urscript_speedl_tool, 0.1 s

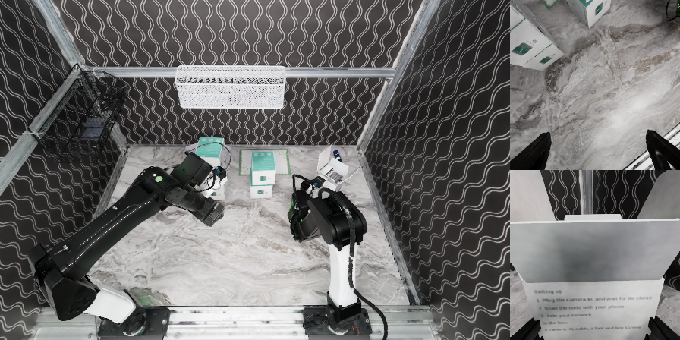R 273 794 560, 69 5 72, 72 -1 -69, 81. L -134 661 390, 26 91 32, 78 0 -63, 92. Camera 895, 1 78 63, 100 -1 0

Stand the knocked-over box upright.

speedl(in_tool([-0.084, 0.008, -0.001, 0.02, -0.09, -0.20]), a=5) # right
rq_move(45) # right
speedl(in_tool([0.000, 0.000, 0.000, 0.00, 0.00, 0.00]), a=5) # left
rq_move(0) # left
